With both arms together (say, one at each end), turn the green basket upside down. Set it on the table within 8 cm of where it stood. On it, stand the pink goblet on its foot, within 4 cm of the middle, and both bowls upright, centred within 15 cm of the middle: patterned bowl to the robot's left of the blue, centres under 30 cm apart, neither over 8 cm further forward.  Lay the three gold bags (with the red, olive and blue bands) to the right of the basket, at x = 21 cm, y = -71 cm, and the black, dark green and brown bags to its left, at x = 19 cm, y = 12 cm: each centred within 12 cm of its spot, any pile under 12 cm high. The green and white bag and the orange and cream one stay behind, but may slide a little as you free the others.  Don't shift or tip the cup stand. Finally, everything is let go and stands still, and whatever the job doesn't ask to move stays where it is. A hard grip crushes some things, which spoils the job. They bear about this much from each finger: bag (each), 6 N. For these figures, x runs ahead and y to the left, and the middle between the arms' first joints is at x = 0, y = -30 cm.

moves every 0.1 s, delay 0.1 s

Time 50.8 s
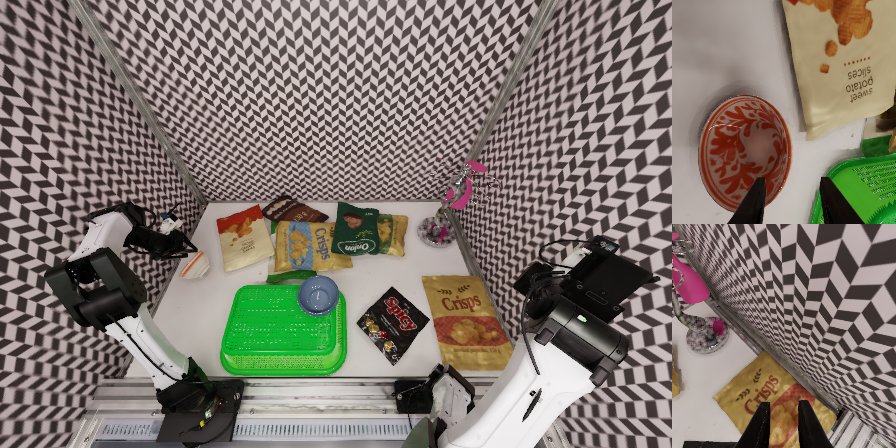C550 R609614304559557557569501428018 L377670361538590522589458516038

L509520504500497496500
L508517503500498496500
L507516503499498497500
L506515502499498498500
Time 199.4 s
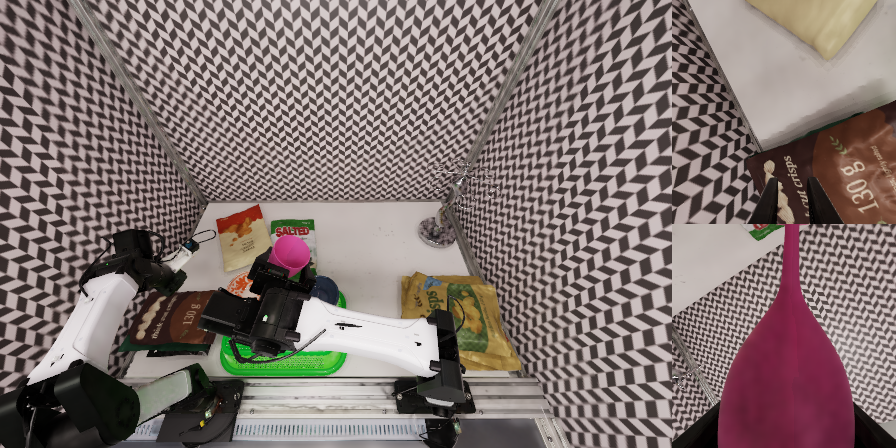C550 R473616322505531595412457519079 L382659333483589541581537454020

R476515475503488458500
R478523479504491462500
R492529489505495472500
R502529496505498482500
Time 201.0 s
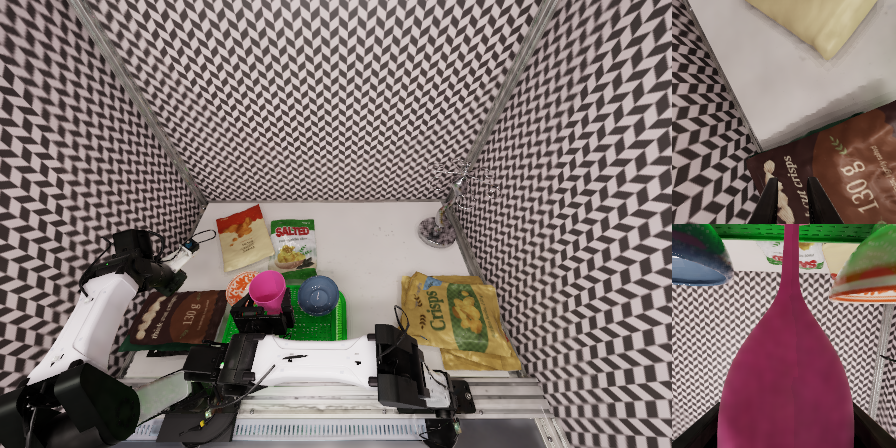C550 R460637312504529596400505502079 L382659333483589541581537454020

R500497501
R499498501
hold
hold
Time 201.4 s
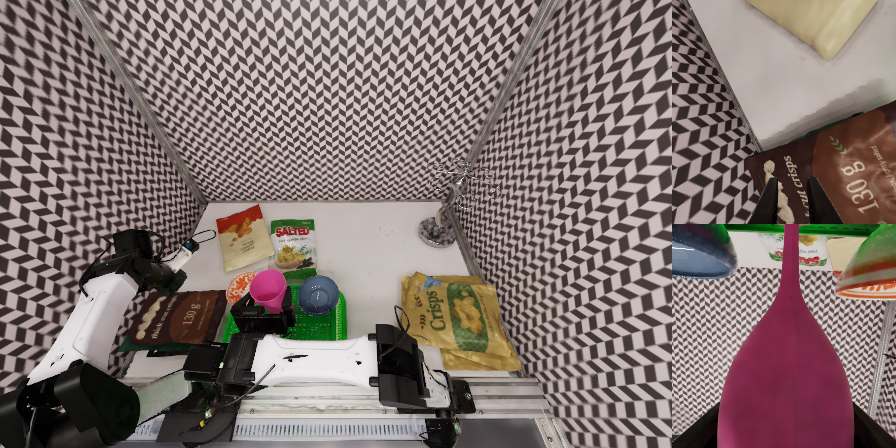C550 R460636312504528596400506503079 L382659333483589541581537454020

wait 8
R499503499
R499505498502500500500
R499507497
R500509496503500499500
R500512496503499498500
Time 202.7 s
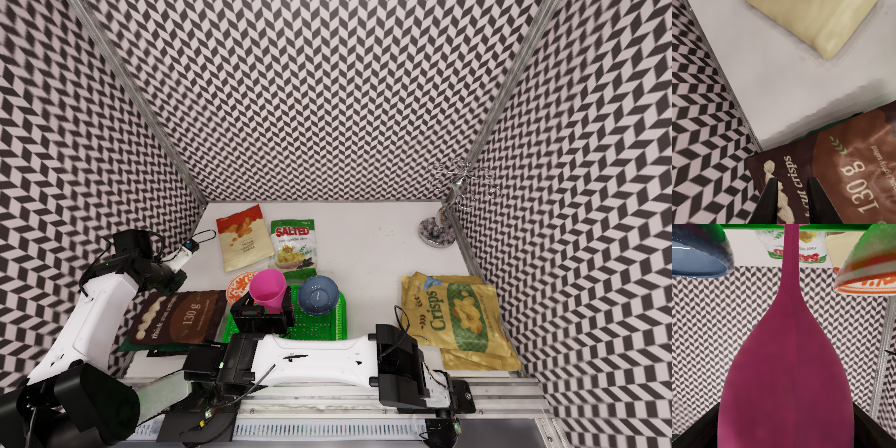C550 R460635312504527596400504503079 L382659333483589541581537454020

R500514496502499497500
R500514496
R500510497
R500511497
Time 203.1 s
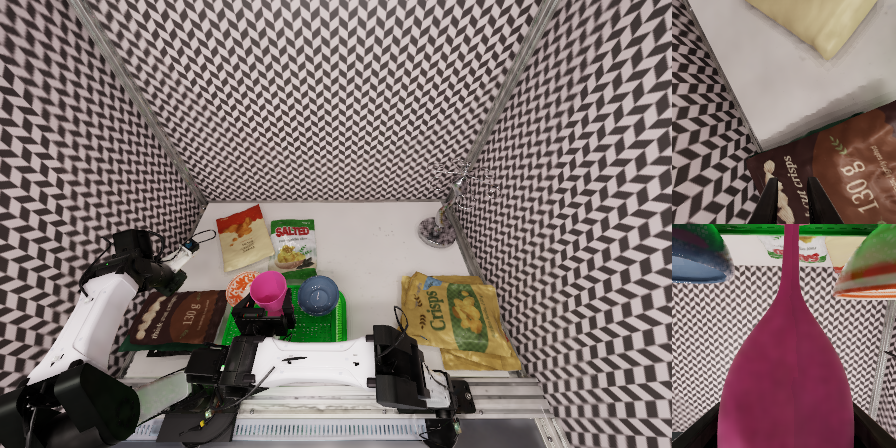C550 R460637312504526597400504503079 L382659333483589541581537454020

R500512497
R500512497
R500513497
R501513497500499497500
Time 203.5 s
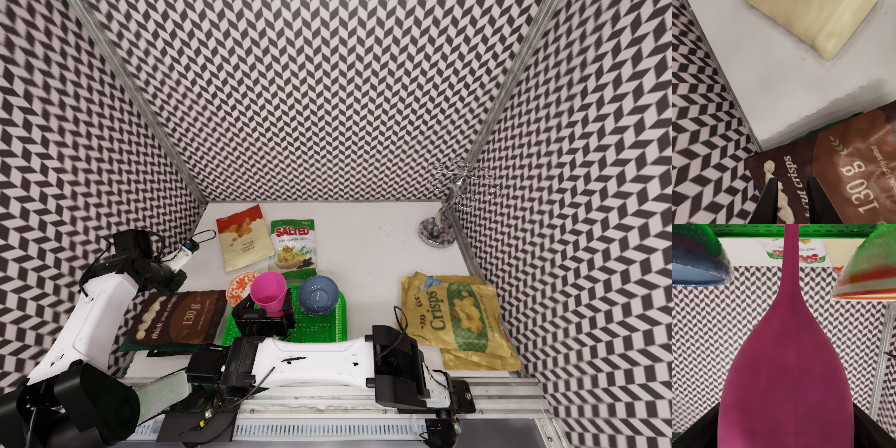C550 R460638312504525597400503503079 L382659333483589541581537454020

R501513497500499497500
R501513497500499497500
R500512497
R501512497
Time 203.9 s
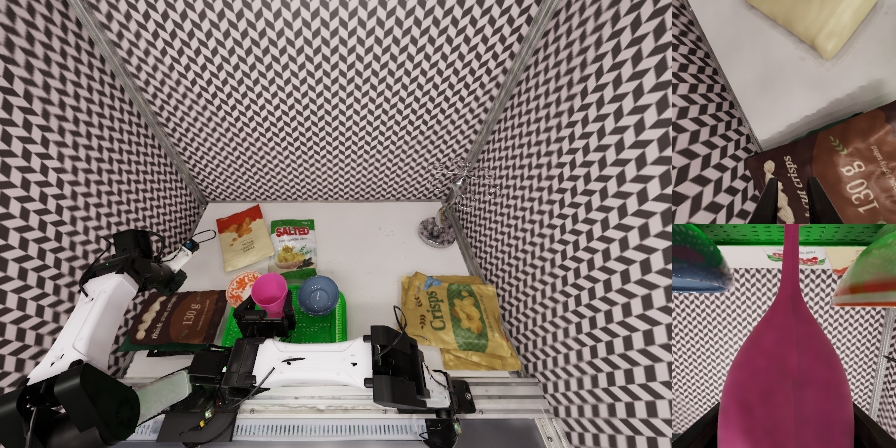C550 R460640312504525597400503503079 L382659333483589541581537454020

R501512497501499497500
R501512497500499497500
R501513497500499497500
R500500500500500500500
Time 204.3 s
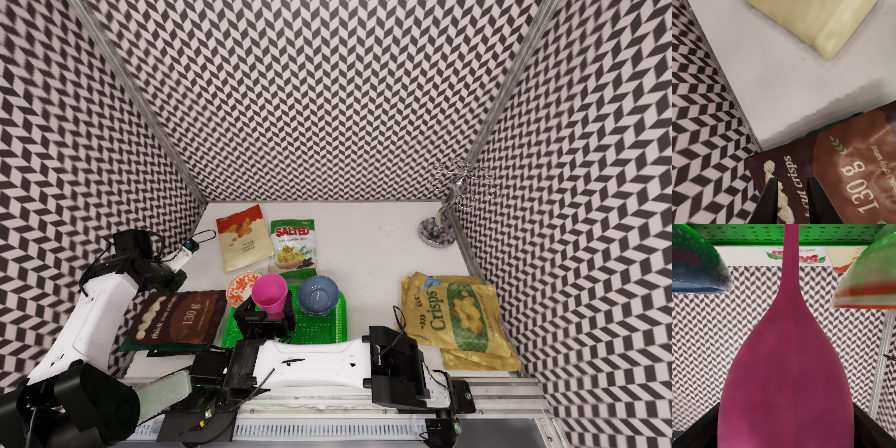C550 R460640312504523597400502503079 L382659333483589541581537454020

hold
hold
hold
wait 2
R500501500500500499514
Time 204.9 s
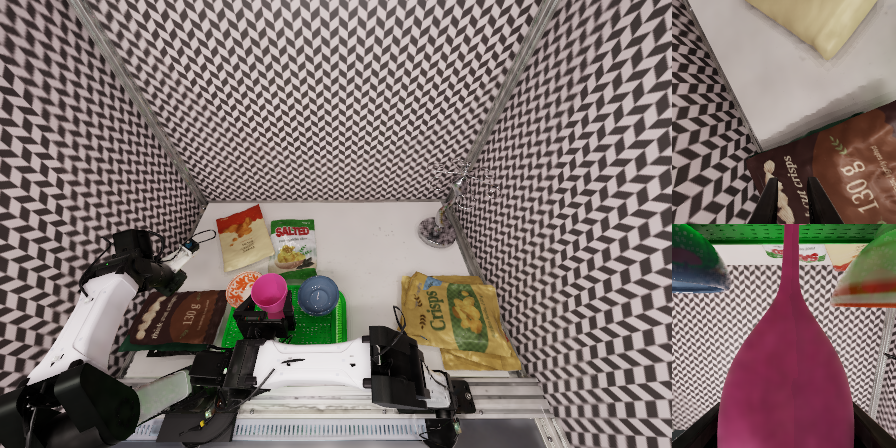C550 R460640312504523597400502504079 L382659333483589541581537454020

R500501500500500500511
R500501500500500500508
R500502500
R500502500
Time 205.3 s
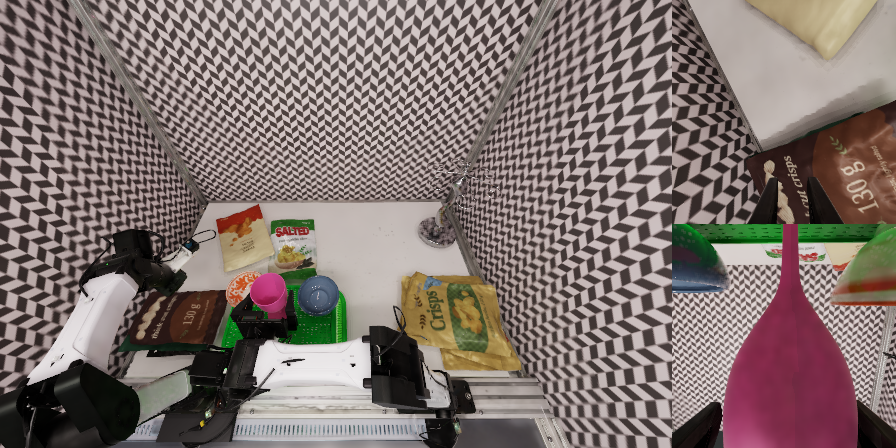C550 R460640312504523597400502504089 L382659333483589541581537454020

R500502500
R500502500
hold
R500502497
R500502495
R501501486500498499500
R500501478500496499500
R500500469500493498500
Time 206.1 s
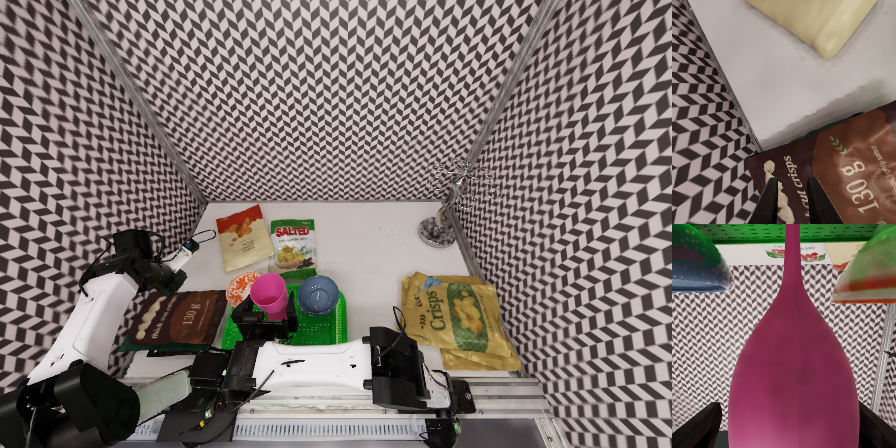C550 R460640310503523597400501503089 L382659333483589541581537454020

R502499468500493499500
R505498471500494498500
R508497481500497499500
R510495486500498499500
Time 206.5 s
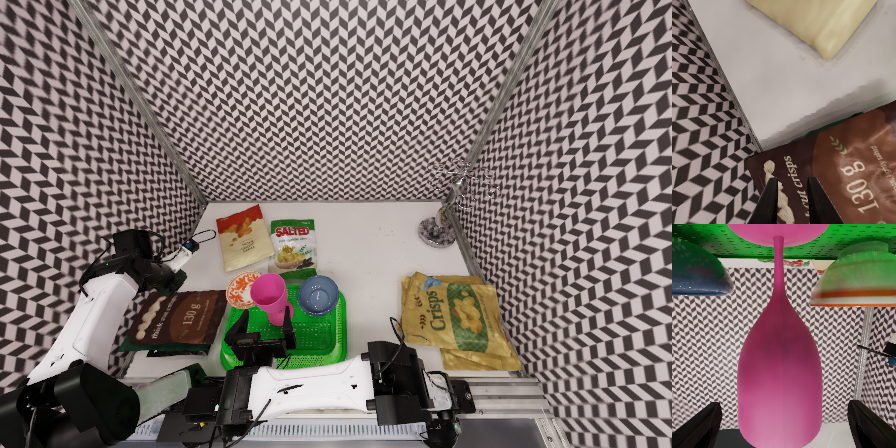C550 R459640300496523597400502495089 L382659333483589541581537454020

R510494488500498499500
R509493487
R508492487500497500500
R508492489
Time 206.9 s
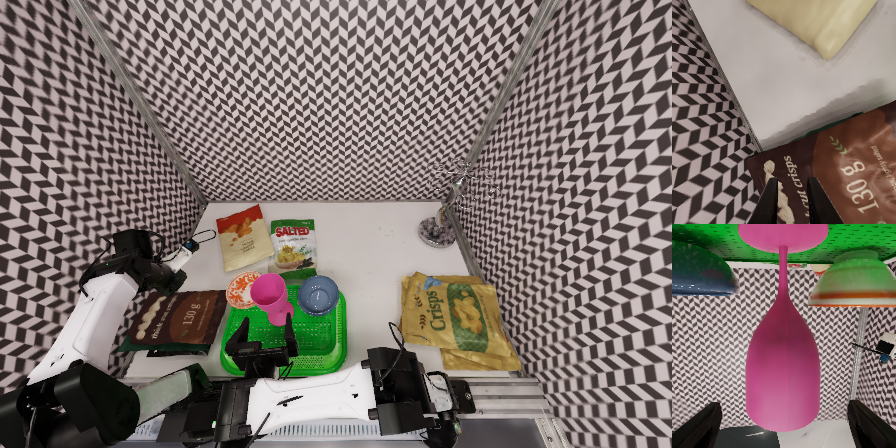C550 R460640296494523597400502493089 L382659333483589541581537454020

R507491490500498500500
R508492491500498500500
R508492491
R507492493
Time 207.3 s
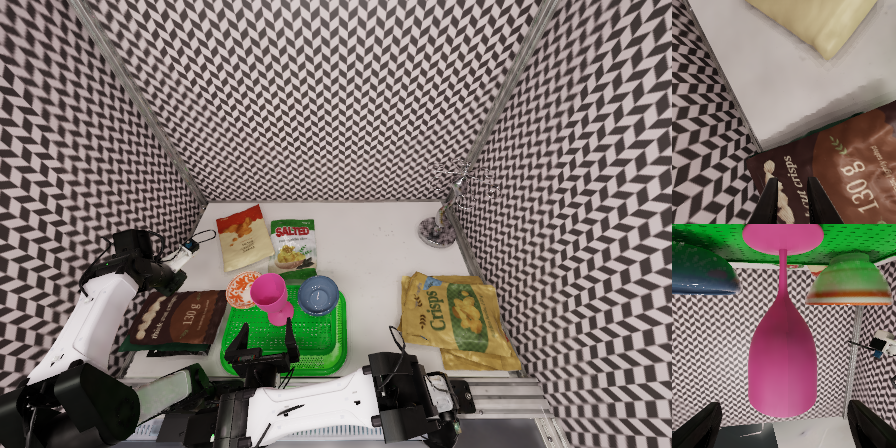C550 R460640293492523597400502491089 L382659333483589541581537454020

R507492496
R506492498
R505492499
R505492499
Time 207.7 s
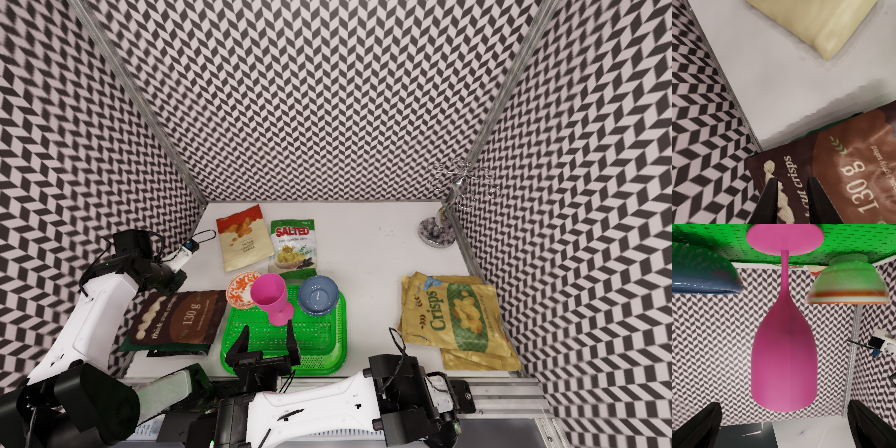C550 R461640292491523597400502491089 L382659333483589541581537454020

R504493499
R504493499
R503495499
R501497499
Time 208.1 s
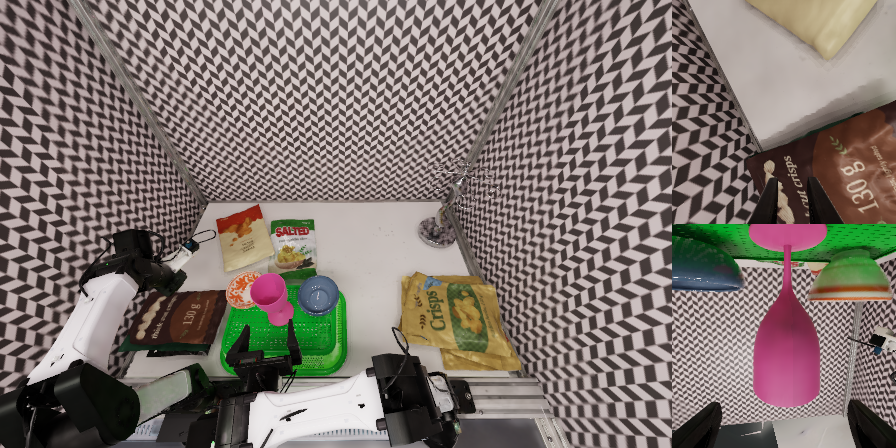C550 R462638292491523597400502491089 L382659333483589541581537454020

hold
hold
hold
hold
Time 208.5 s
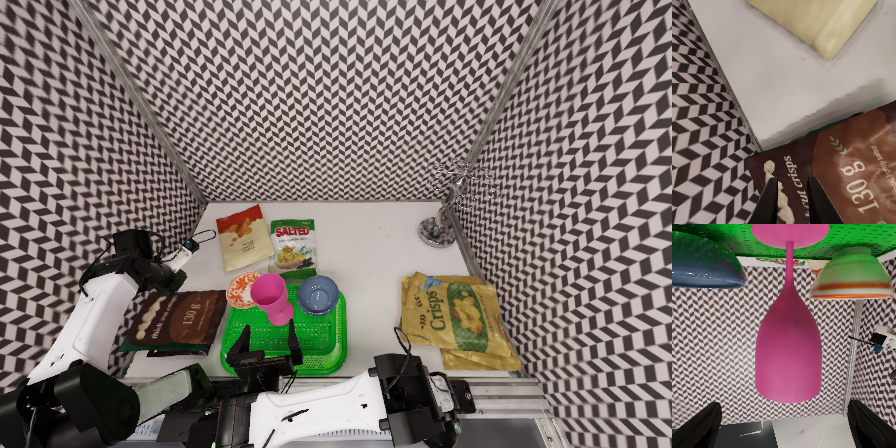C550 R462637292491523597400502490089 L382659333483589541581537454020

hold
hold
hold
hold
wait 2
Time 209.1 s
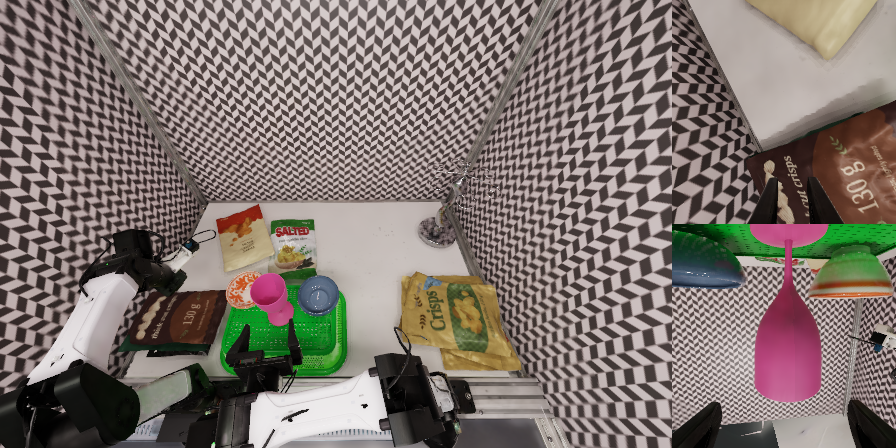C550 R462637292491523597400502490089 L382659333483589541581537454020

hold
R500502500
R500502500
hold
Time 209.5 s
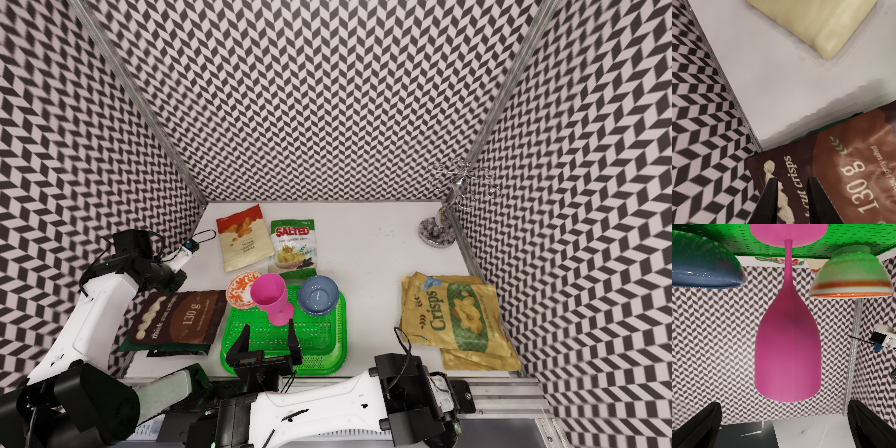C550 R462637292491523597400502490089 L382659333483589541581537454020

done
